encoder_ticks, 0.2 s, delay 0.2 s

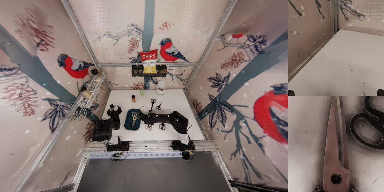R joints 62 115 73 -40 23 67, 244 2 14, 39 -6 -92, -15 -99 1, 31. L joints 7 88 13 63 -19 -4, 354 396 117, 88 43 -20, 43 -90 -3, 86. Camera -120 59 894, 64 0 -77, -1 -100 -1
2752,3354,2877,1597,2304,2809,31,2127,3047,2199,2761,1835,2008,86

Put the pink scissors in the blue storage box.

2760,3320,2922,1507,2309,2821,0,2127,3047,2199,2761,1835,2008,86
